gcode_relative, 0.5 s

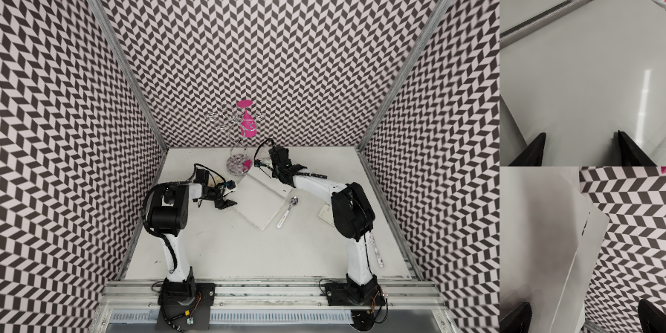R 532 -65 142, 84 -4 -53, 53 -2 85, 90. L 395 155 22, 20 -78 -59, -98 -21 -7, 64. Camera -108 61 881, 63 1 -78, 0 -100 -1

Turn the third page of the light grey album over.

T1 G91 G1 X3.2 Y-2.6 Z-16.4 A0.1 B1.4 C-0.4 S89.9
T2 G91 G1 X-0.3 Y0.0 Z0.0 A0.0 B0.0 C0.0 S64.9
